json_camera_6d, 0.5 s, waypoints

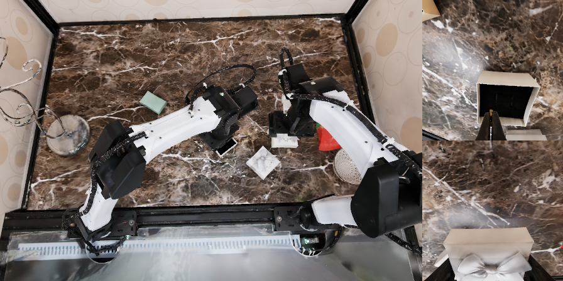R 221 -23 757, 2 31 95, 100 1 -2, 75. L 22 0 783, 0 32 95, 75 -63 21, 2. Camera 811, -1 -30 -95
{"right": {"position": [0.221, -0.023, 0.757], "rotation": [0.015, -0.950, 0.313, 1.000, 0.010, -0.019], "gripper": 0.075}, "left": {"position": [0.022, 0.000, 0.783], "rotation": [-0.663, -0.710, 0.237, 0.749, -0.629, 0.210], "gripper": 0.002}}

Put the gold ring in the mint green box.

{"right": {"position": [0.221, -0.023, 0.757], "rotation": [0.015, -0.949, 0.314, 1.000, 0.009, -0.020], "gripper": 0.072}, "left": {"position": [-0.065, -0.036, 0.768], "rotation": [-0.089, -0.952, 0.292, 0.990, -0.051, 0.133], "gripper": 0.000}}
